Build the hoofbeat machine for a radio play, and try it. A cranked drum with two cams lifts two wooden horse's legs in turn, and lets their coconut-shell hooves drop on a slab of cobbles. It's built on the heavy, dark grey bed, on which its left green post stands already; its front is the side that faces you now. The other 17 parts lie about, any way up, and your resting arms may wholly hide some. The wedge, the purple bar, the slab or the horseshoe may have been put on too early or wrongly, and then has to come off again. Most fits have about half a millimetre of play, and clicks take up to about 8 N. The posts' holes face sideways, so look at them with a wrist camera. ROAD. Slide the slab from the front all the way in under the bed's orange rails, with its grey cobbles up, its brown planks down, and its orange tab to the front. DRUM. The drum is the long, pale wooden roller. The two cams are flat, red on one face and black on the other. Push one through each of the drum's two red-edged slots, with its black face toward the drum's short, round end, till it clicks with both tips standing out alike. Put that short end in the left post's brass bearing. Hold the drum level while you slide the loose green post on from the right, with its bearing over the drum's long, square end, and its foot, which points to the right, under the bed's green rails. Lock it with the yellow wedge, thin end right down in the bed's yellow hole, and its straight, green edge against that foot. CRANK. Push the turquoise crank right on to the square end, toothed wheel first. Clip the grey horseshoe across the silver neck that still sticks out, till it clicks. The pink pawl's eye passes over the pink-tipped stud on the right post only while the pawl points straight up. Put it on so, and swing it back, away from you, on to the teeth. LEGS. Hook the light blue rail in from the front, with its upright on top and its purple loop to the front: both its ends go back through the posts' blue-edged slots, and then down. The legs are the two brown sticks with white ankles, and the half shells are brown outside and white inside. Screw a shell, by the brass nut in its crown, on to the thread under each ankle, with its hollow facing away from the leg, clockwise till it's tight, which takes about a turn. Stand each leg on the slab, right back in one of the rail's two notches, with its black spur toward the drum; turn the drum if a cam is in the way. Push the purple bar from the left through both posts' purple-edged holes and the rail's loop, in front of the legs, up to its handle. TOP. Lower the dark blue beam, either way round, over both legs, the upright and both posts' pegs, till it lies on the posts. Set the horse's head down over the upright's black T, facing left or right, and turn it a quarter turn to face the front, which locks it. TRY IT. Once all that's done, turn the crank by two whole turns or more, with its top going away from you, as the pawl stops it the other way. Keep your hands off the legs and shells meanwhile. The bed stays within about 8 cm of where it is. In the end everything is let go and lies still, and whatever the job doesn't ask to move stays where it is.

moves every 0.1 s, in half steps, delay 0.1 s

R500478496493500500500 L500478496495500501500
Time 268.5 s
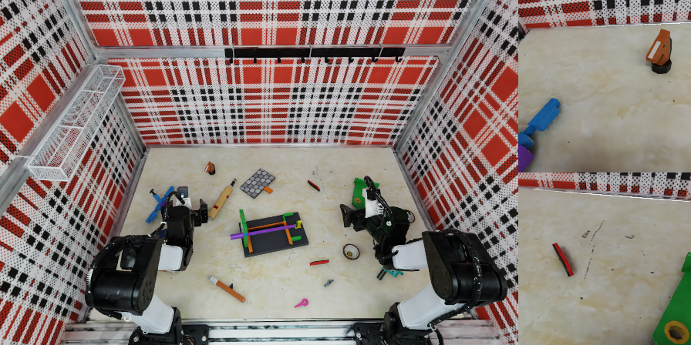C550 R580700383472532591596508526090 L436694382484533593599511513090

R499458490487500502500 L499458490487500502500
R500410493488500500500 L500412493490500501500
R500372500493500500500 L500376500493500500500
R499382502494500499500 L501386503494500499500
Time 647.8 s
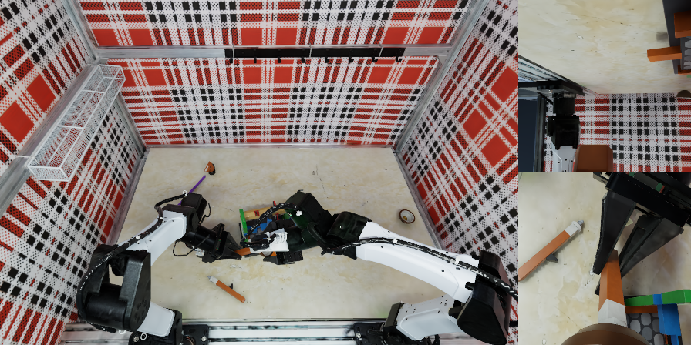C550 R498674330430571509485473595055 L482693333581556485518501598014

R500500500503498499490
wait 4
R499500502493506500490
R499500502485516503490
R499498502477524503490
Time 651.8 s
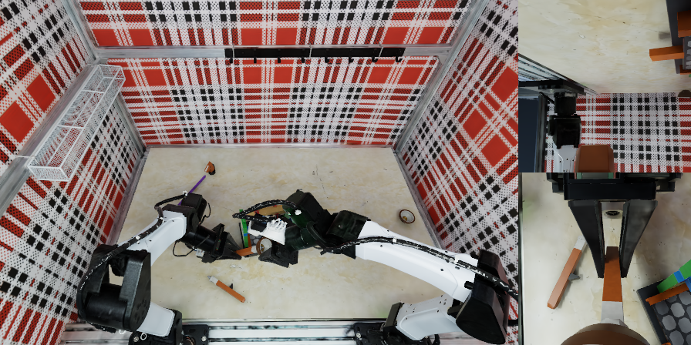C550 R498675329430571508517507598054 L482693332581556484518501598014

R499500506497506501490
R500500504
R500500504503500499490
R501502503508496498490
R502502504511492497490
R505504503514488496490
R504504505514488496516
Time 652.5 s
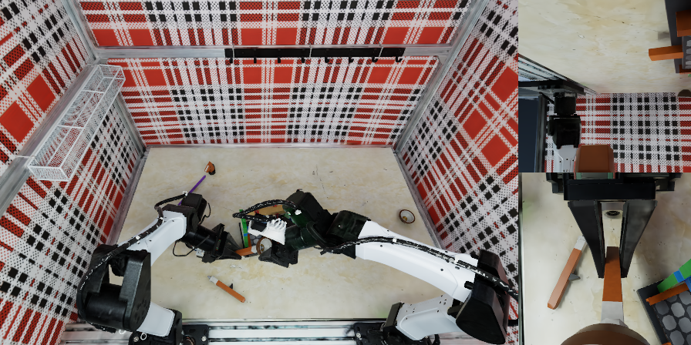C550 R498674330430571508517507598054 L482693333581556484518500598014

R503504502512490495516
R504504498509490496511
R511516490505488491500
R515522486503488488500 L498502499507504500490
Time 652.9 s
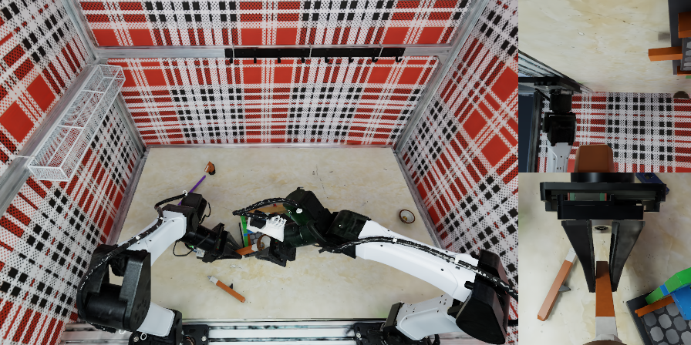C550 R496672332427568512518502598069 L482693333582555485516504599014

R516522484501488487500 L498502499507506500490
R518524485508486486500 L498502499506504501490
R518524490517486487500
R513518494515490490500
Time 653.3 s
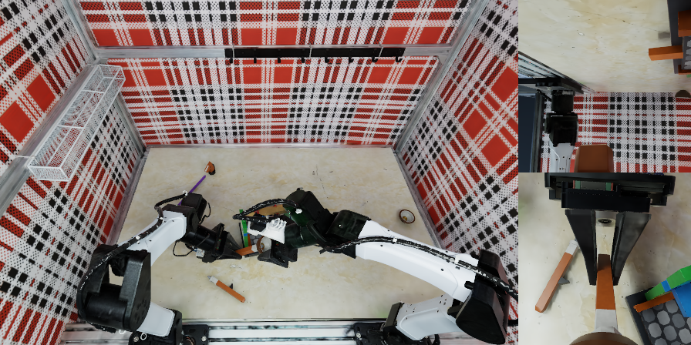C550 R497673331429570511514499599069 L482693333582555485517503599014

R512516495510494492500
R511516493503496495500
R510514492
R511514490
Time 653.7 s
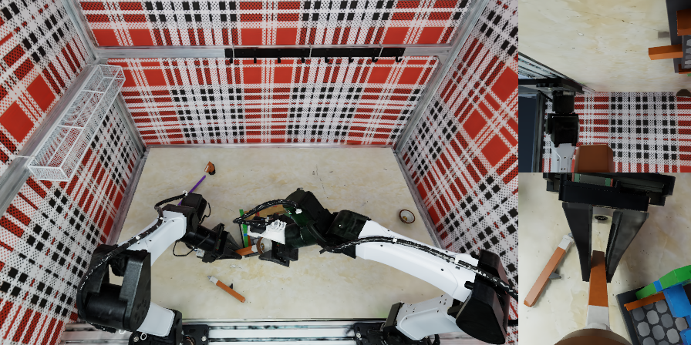C550 R498673332430570513511493599069 L482693333582555485517502598014

R511514490
R510514492
R507506492
R505498496
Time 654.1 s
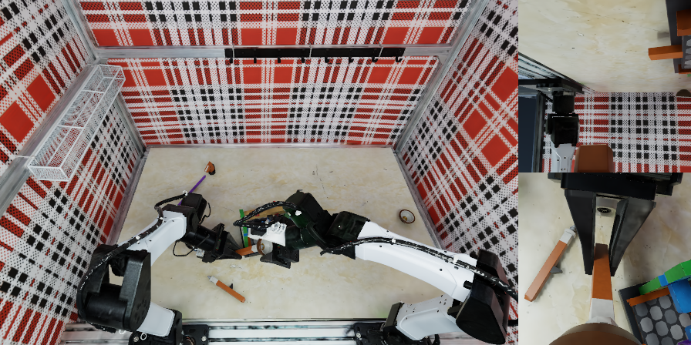C550 R498676332431572512510493599069 L482693333582556485517502598014

R502496497
hold
hold
hold
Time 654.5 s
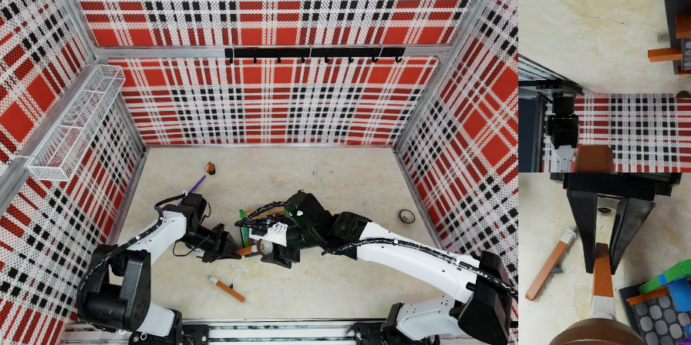C550 R499675331431572512510493599069 L482693333581556485517501598014

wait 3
R500502500500500500460
R500502500500500500460
R499500502500500500460
R499500502500502500460
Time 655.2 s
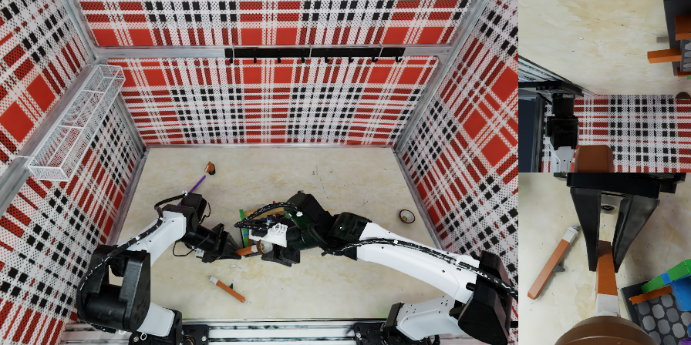C550 R499675331431572511509493599055 L482694333581557485517502599014

R499500502500502500460
hold
hold
hold
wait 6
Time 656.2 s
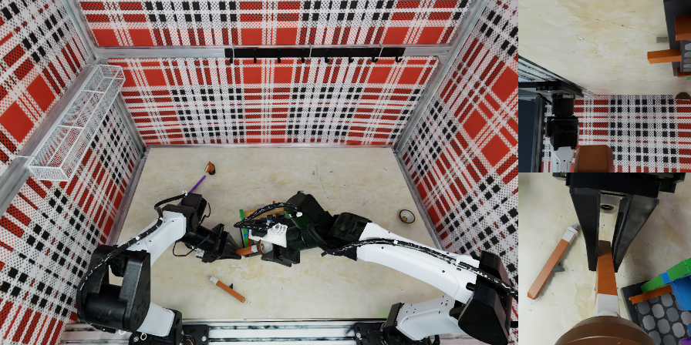C550 R499675331431572512510493599055 L482694333581557485517502599014

R501498503492508502490
R499498502482518503490
R499498502476524505490
R501500503474526505490
R501500503480520502490
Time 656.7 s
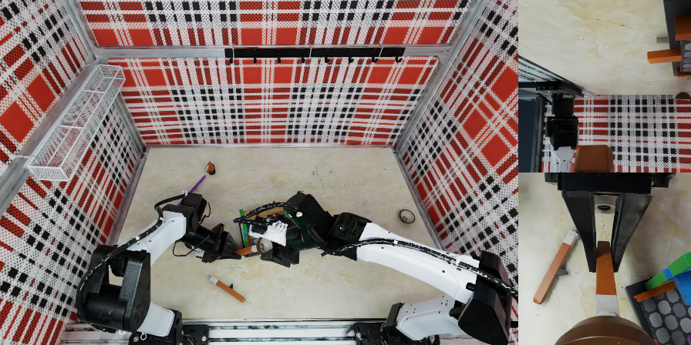C550 R499675331431572512518501598055 L482694333581557485517502599014

R501500503487512502490
R501500503493506500490
hold
hold
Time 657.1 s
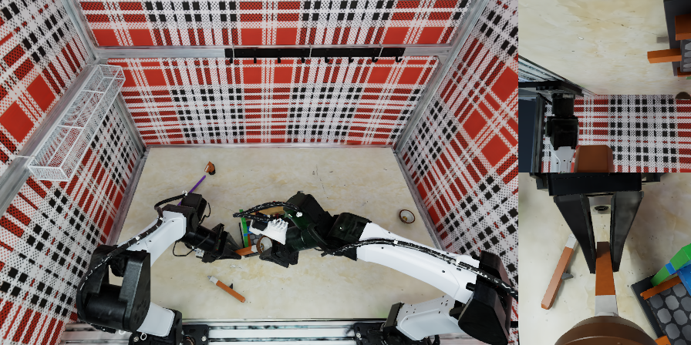C550 R499675331431572512523506597055 L482694333581557485517502599014

hold
R499500502493508500508
R500502500487512502500
R500502500469530505500
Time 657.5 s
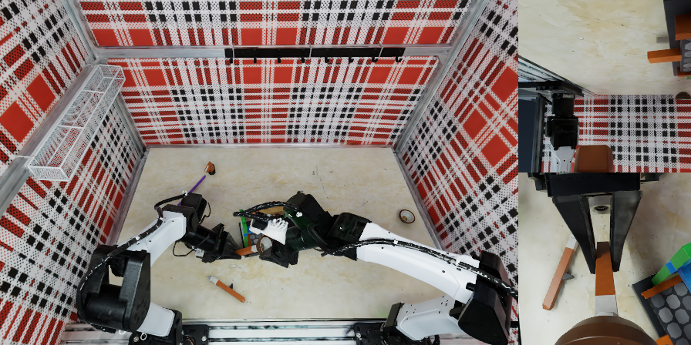C550 R499675331431571512525508596055 L482694333581557485517501598014

R499502502454546508500
R499502502441558510500
R499502502436564511500
R500500500500500500500
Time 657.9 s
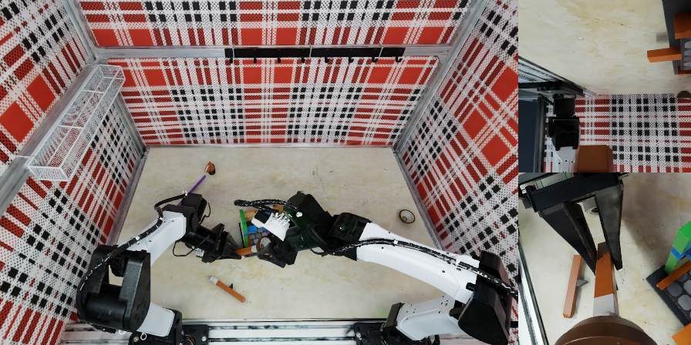C550 R499676330430571511541528587055 L482693333581557485518500598014

R500500500500500500500
R500500500505494499500
hold
hold
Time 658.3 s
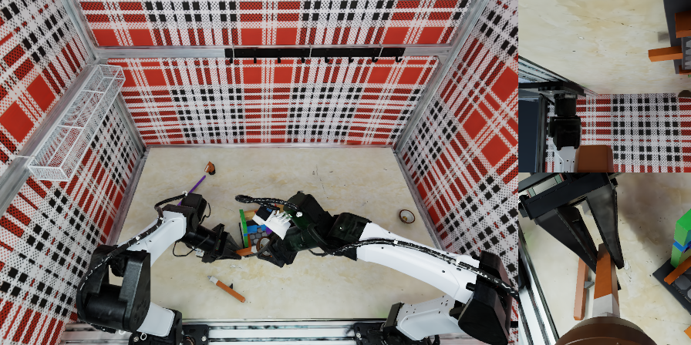C550 R499676329430571510545532584055 L482693332581556485519500598014

R500500500503498499490
hold
hold
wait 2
R500500500493506500490
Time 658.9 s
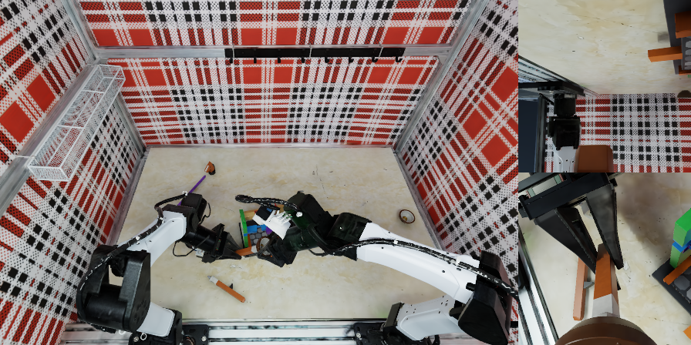C550 R499676329430571511545532584055 L482693333581556485518500598014

R498500499482516503490
R498500499476524505490
R498498499469530505490
R498498499472528504490
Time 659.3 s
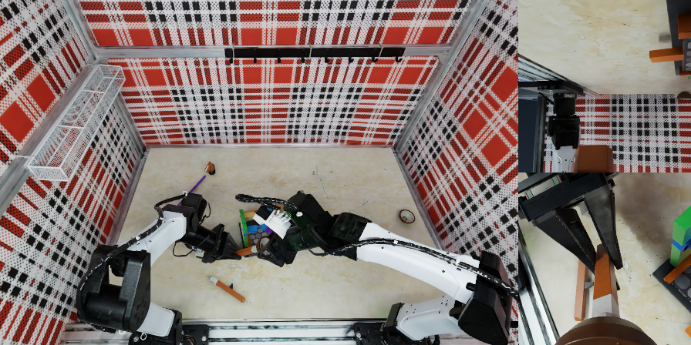C550 R499676329430571510547534582055 L482693332581556484518503598014

R499500502476524505490
R498498503479522504490
R498498503482520503490
R498498503482520503490
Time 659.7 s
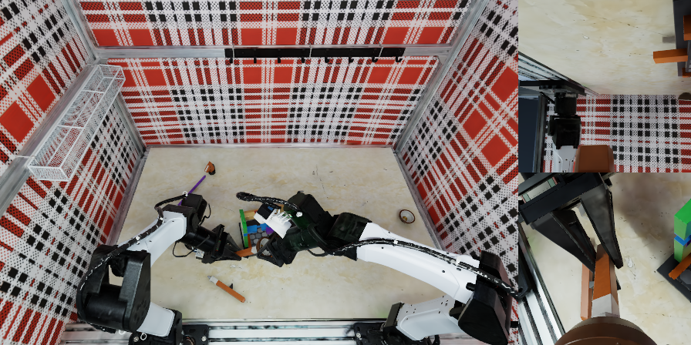C550 R499676329430571510548537579055 L482694332581556484518503598014

R498498503482520503490
R498498503482520503490
R498498503484518504490
R500500504493508500490
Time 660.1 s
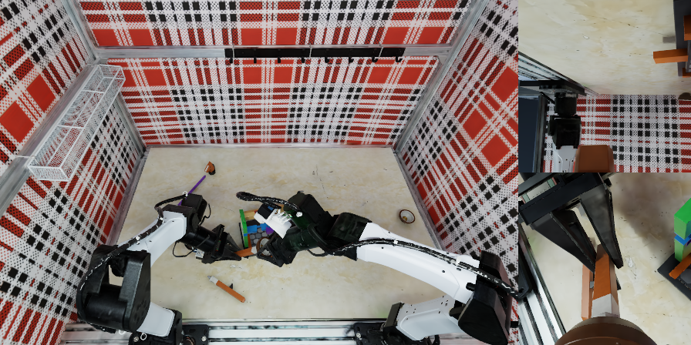C550 R499676329430571510549537579055 L482694332581556484518503598014

R502500504504498498490
R502502504508494498490 L501498503
R504502505514490496490
R503502502511490497524
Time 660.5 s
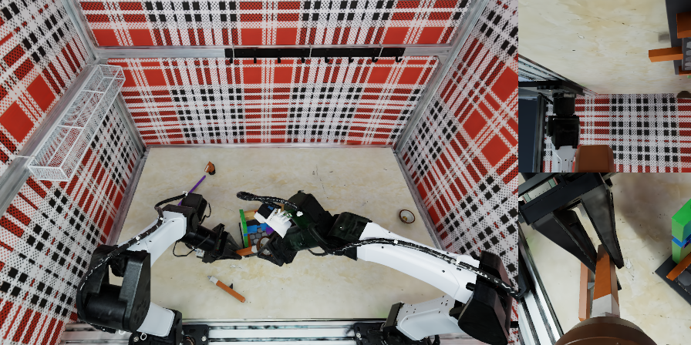C550 R499676329430571510548536580055 L482693333581556485518501598014

R503504499506492497524
R501504498504494498516 L499502495
L498504496504506500490
L498504496504506500490
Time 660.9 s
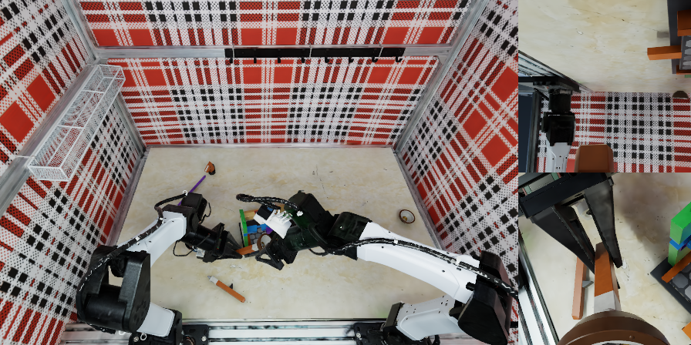C550 R500676330431571510545532583077 L482693333582555485515504599014

L498504496504506500490
R518486492 L498504499504506500490
R538472487497498498500
R549466492495498497500 L501498503511512520490
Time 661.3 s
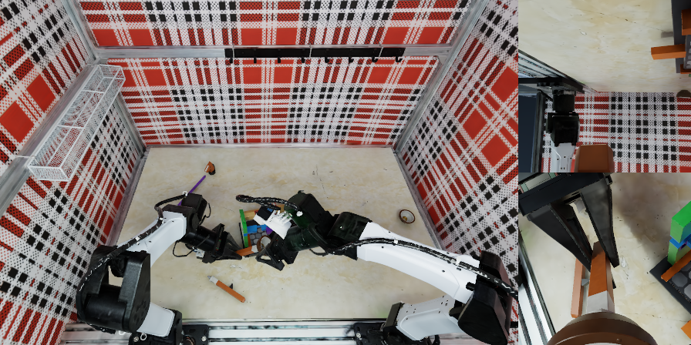C550 R501676329432573510545531583077 L482693332582555484518502598014

R550456497495498497500 L503494506518520541490
R550460518489498496500 L508480518535532567490
R553470533483498493500 L506474525547540583490
R571478569472504488500 L503472527555542592490
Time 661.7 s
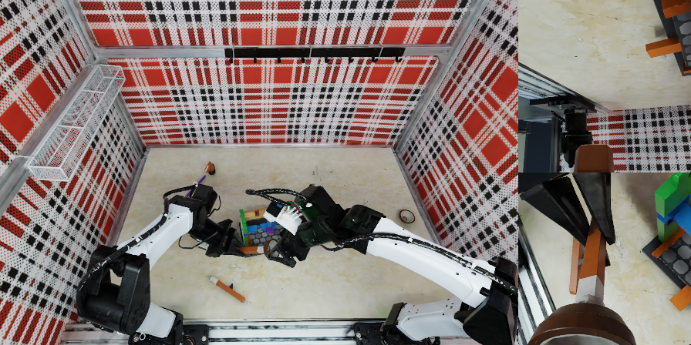C550 R508672330434575507546533582077 L486688334569570483530494595014

R584492593462508485500 L499474525557544596490
R593498610456512488500 L499476525563544595490
R596498593446510496500 L495474544571540593490
R584490575448508506500 L496474558581536587490
